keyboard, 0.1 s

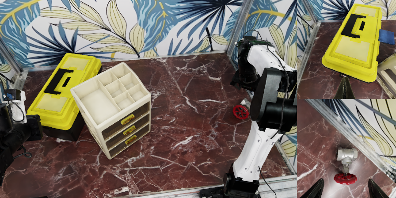R 412 646 537, 41 91 6, 71 -27 -65, 72. L -355 541 334, -11 58 81, 99 1 13, 0. Camera 774, 0 80 60, 100 0 0

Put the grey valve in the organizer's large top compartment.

-
